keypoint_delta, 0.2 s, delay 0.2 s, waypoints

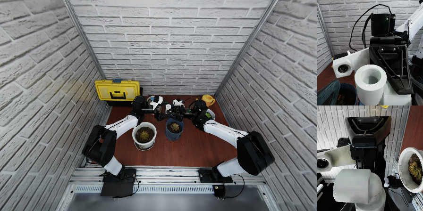R 66 510 351, -100 0 0, 0 100 1, 36. L 66 507 381, 100 -1 1, 1 0 -100, 93. Camera 802, 1 78 63, 100 -1 0

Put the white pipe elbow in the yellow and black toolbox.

R501502500499536501499464500 L500503498499501494501503503
